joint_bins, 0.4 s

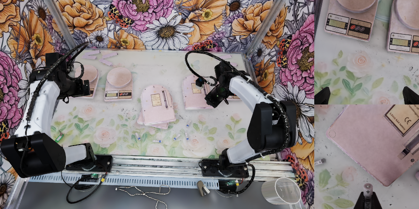R joints 7 89 61 -53 -7 -41, 296 -249 99, 17 14 -98, 74 -67 3, 10. L joints 12 69 64 -60 0 1, 266 362 194, 40 8 -91, 21 -98 0, 93. Camera -167 -12 842, 51 2 -86, 4 -100 0

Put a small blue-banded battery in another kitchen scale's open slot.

126 156 157 143 131 165 0 128 128 128 128 128 128 255
